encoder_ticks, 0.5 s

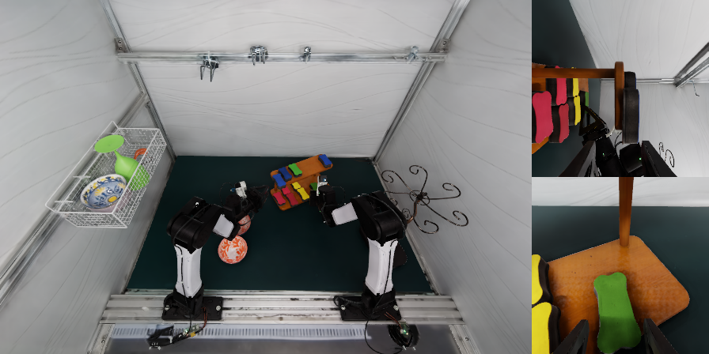R joints 18 117 49 40 15 9, 488 -197 38, 89 1 -46, 0 -100 -1, 47. L joints -24 114 39 74 20 -89, 415 53 141, 71 -70 -1, -1 -2 100, 40. Camera -150 53 875, 66 0 -75, 0 -100 0
2253,3384,2611,2500,2220,2148,47,1773,3345,2496,2890,2276,1038,40

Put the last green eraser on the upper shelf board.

2253,3395,2612,2495,2230,2153,48,1773,3345,2496,2890,2276,1038,40
